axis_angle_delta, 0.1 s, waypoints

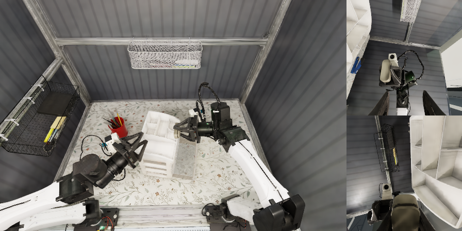R 257 -77 333, 17 95 -26, -13 -24 -96, 28. L 186 54 381, 76 -65 1, 9 12 99, 47. Camera -118 -56 886, 63 -1 -77, -2 -100 -1

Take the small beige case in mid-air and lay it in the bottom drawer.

right position: -1.2 -6.7 -5.3; rotation: -0.95 -0.06 0.31 17.7; gripper: 0.0
left position: 0.1 -0.6 -2.3; rotation: 0.91 0.42 -0.02 4.1; gripper: 4.8
